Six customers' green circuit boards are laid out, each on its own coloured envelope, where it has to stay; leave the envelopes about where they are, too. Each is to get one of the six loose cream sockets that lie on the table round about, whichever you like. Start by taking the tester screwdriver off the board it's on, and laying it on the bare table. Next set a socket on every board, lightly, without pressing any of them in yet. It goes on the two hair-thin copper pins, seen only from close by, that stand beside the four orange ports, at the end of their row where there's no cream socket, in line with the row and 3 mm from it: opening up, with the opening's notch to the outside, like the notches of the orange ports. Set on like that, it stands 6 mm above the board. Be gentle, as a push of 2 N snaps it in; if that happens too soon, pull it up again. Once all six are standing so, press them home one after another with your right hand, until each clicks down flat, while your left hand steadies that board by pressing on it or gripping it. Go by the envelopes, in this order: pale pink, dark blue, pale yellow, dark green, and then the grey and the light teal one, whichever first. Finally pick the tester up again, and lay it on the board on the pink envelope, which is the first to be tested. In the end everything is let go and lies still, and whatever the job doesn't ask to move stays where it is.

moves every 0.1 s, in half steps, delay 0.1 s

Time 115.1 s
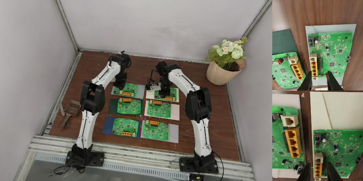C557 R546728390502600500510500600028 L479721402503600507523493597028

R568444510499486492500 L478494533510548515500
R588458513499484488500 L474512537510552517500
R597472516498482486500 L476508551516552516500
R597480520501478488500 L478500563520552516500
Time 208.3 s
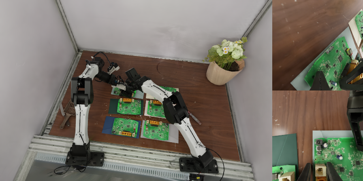C557 R476738396441579513517496599028 L473738416574568500555440442002

R500488504 L466612468478498531500
R500488502 L464612468478498531500
R499480504 L464612468478498531500
R497474506 L464612468478498531500
R497474506 L464612468480498531500
R495476507 L464612470480498531500
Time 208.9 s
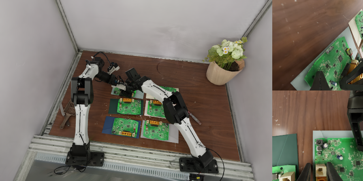C557 R476737396441579513517496599028 L473738416574568500555440442002

R497486504 L466612468478498531500
R498490502 L466612468478498531500
R499488504 L464612468478498531500
R497488504 L464612468478498531500
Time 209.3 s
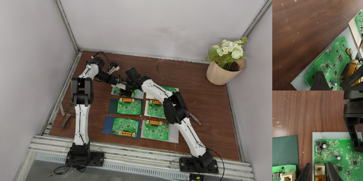C557 R476736396441579513517497599028 L473738416574568500555440442002

R497488504 L464612468478498531500
R499492504 L464612468480498531500
L464612470480498531500
L466612468478498531500
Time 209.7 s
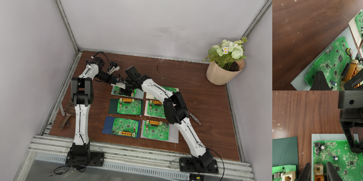C557 R476735397440579514517496598028 L473738416574568500555440442002

L466612468478498531500
L473584477483498522500
L482556486490498515500
L482552488490498515500
L491526495495498509500
L499498504500498502500
L501496506502498500500
R502490498 L488480501502500502500
R505478495 L476464499504500503500
R507464493500502498500 L461440493509504505500
R509448491 L450418488515506506500
R509438493 L446406490519506508500
R520420483506500497500 L450400472530510512500
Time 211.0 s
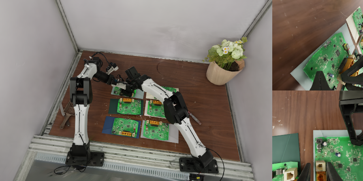C557 R477735396443581512517498598028 L470735413574568498554440441002

R533414472505500495500 L460410451538518517500
R531430474503500496500 L474436453532516516500
R543454460501498490500 L482460454537520520500
R557478453498498484500 L486482451541522521500
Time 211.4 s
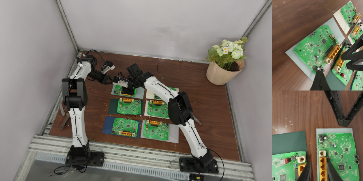C557 R481723393444581514518495598028 L465723405570571502551451429002

R573498437493498477500 L489494431543524525500
R577492436495498476500 L492486433552526526500
R575484440497498478500 L493478446556528525500
R577482440499498478500 L496478454554528526500
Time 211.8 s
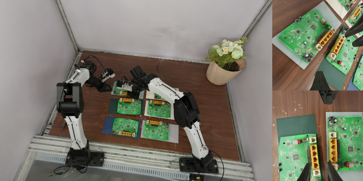C557 R492724382454588510517498599028 L464724389564577504545467417002

R565486452500498480500 L494486470545522523500
R566490450500498480500 L492492471539520521500
R568494445497498478500 L492492471537518520500
R579498434495498476500 L493492463535518522500
